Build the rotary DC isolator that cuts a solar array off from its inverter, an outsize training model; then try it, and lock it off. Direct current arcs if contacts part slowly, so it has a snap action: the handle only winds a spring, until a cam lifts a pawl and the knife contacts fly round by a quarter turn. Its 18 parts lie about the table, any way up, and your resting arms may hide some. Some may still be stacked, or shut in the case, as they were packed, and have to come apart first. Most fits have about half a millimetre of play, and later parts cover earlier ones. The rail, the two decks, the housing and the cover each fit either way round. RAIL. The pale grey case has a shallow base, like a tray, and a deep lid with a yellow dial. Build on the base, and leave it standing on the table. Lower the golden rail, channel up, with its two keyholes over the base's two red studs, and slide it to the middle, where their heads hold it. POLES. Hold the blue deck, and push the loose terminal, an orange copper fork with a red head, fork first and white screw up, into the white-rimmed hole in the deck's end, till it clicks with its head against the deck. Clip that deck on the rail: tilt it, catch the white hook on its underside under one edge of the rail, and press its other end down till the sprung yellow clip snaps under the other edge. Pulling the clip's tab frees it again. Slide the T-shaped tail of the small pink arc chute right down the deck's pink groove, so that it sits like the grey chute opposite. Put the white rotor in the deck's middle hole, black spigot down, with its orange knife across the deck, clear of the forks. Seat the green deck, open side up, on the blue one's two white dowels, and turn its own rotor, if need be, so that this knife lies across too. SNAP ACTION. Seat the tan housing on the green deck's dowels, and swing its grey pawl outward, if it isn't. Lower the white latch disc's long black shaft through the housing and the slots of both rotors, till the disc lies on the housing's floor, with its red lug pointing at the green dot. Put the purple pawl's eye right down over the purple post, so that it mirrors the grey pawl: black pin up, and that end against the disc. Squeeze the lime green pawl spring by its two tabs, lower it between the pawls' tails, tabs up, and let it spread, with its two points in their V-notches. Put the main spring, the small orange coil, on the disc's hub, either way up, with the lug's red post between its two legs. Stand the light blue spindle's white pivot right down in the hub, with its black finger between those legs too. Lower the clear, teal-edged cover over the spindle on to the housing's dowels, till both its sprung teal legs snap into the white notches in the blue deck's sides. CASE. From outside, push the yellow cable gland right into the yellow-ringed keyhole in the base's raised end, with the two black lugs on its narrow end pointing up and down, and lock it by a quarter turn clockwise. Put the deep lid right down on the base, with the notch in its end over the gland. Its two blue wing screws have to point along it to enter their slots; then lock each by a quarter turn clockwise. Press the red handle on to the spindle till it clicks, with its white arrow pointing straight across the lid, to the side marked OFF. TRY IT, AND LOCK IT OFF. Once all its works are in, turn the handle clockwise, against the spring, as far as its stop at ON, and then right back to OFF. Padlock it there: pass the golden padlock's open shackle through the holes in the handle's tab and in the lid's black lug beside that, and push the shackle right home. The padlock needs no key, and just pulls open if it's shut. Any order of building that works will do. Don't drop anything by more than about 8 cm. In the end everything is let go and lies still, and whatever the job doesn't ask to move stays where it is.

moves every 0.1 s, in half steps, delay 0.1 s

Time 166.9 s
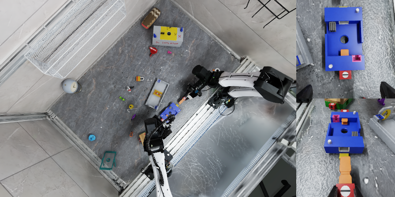C585 R559725269438549439429497570021 L523714233536586535570500428088

R504512499497502494490
R504510499497502494490
R504506499
hold
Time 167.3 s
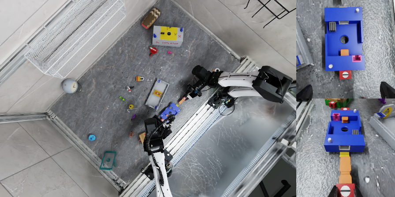C585 R559726269438549439429498570021 L523714233536586535570500428088

hold
hold
hold
hold
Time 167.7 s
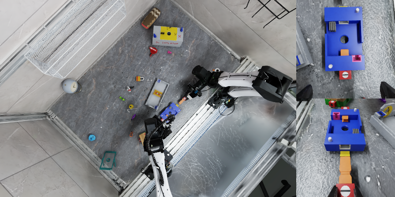C585 R560726269438550439429499571021 L523714233536586535570500428088

hold
hold
L505514509
L511530517501502501500
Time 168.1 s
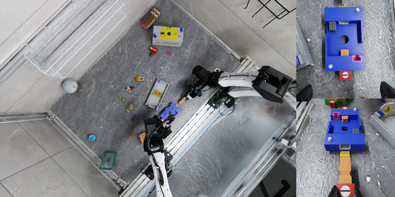C585 R560726269438550439430499571021 L523714233536586535570500428088

L515540522
L516546520
L514542520
L512536522
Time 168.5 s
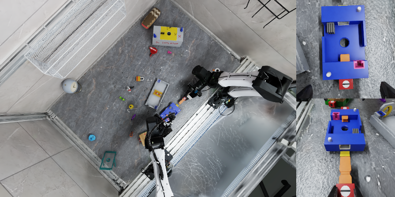C585 R560726269438550439430499571021 L525719235537586535569500427088

L511534520
L509532519
L507528516
L503520511
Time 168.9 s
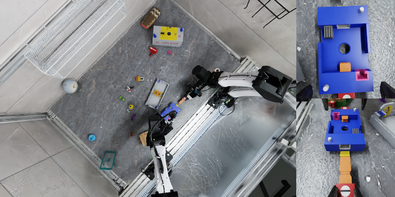C585 R560726269438550439430499571021 L527723237537586536569500427088

L503520509
L504522504
L506528503494498503500
L507530502494498503500
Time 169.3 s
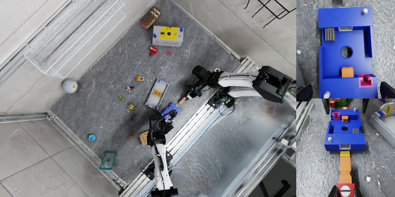C585 R560726268438550439430499571021 L528725239537585537569501428088

L506524503494498503500
L503518503
L500512503
L499510501
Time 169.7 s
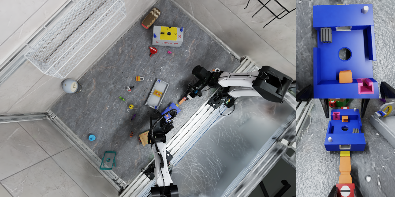C585 R560726268438550439430500571021 L529727239538585536569500428088

L500510500
L500510500
L499508501
L499506501
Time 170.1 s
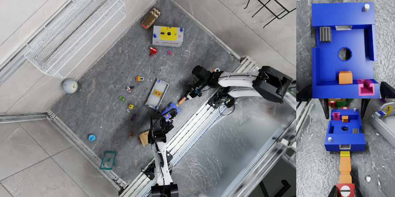C585 R560726268438550439430500571021 L529728239537586535569500428088

hold
L500498503
L500498503
L500498503
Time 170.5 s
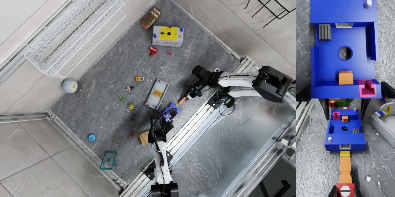C585 R560726268438550439430500571021 L528729238536587534570500428088

L500498503
L500498503
L500498503
hold
L500498503
L500496503501500499460
L500496503501502499460
L500496503501502499460
L501496501501500499460
